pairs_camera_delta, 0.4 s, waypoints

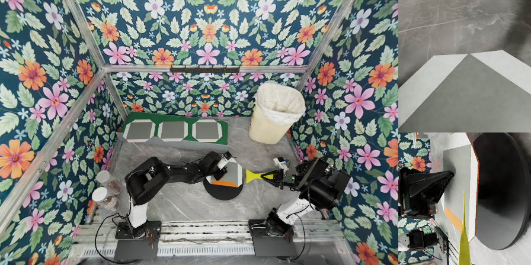R 316 219 819, -88 -2 47, 37 61 70, 7. L 139 189 894, 68 7 73, 51 67 -54, 0. Camera 898, 1 -64 -77

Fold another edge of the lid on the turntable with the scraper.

R: position x=-3 y=-1 z=-3 rotation rx=-1.5 ry=-1.1 rz=+1.5 grip=-7 | L: position x=+2 y=+5 z=+6 rotation rx=-0.5 ry=-1.1 rz=+0.1
